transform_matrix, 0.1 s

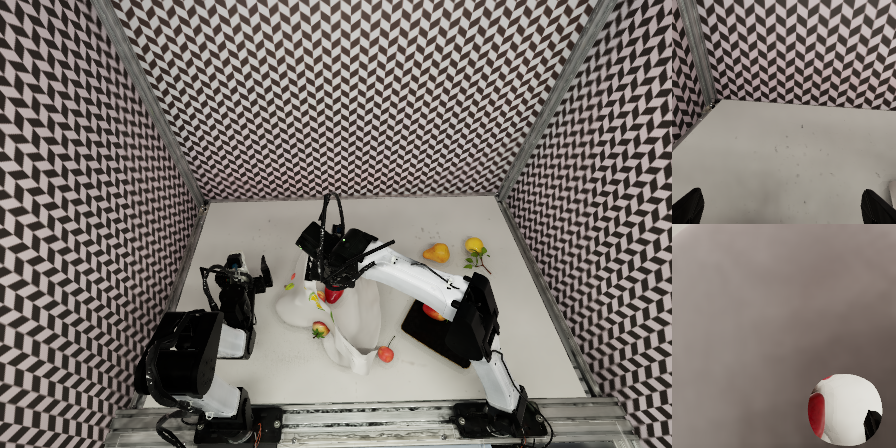R 314 92 164, 36 18 -91, -8 -97 -22, 76. L 373 321 142, 99 12 -10, 12 -99 1, 92. Camera -108 65 889, 63 0 -77, -2 -100 -2
right matrix: 0.928 -0.081 0.364 0.314 -0.154 -0.972 0.176 0.092 0.340 -0.219 -0.915 0.164; gripper: 0.076
left matrix: 0.100 0.123 0.987 0.373 0.018 -0.992 0.121 0.321 0.995 0.006 -0.101 0.142; gripper: 0.092

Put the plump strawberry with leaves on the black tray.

right matrix: 0.931 -0.270 0.247 0.325 -0.297 -0.952 0.077 0.089 0.215 -0.145 -0.966 0.125; gripper: 0.077
left matrix: 0.099 0.123 0.988 0.373 0.018 -0.992 0.121 0.321 0.995 0.006 -0.100 0.142
